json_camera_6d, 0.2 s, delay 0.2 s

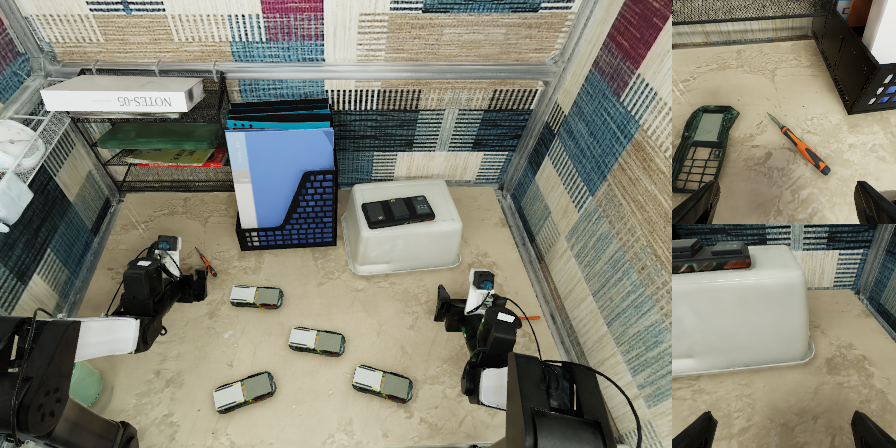R 273 144 887, -2 -57 82, 100 3 4, 89. L -349 105 939, 4 -35 94, 100 7 -2, 89. Camera 879, 1 -64 -77
{"right": {"position": [0.273, 0.144, 0.887], "rotation": [0.049, -0.824, -0.565, 0.999, 0.030, 0.043], "gripper": 0.089}, "left": {"position": [-0.349, 0.105, 0.939], "rotation": [0.061, -0.934, -0.351, 0.997, 0.072, -0.016], "gripper": 0.089}}

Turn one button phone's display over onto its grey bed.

{"right": {"position": [0.248, 0.144, 0.889], "rotation": [0.006, -0.834, -0.551, 0.995, -0.051, 0.088], "gripper": 0.089}, "left": {"position": [-0.343, 0.107, 0.937], "rotation": [0.132, -0.934, -0.333, 0.984, 0.164, -0.067], "gripper": 0.058}}
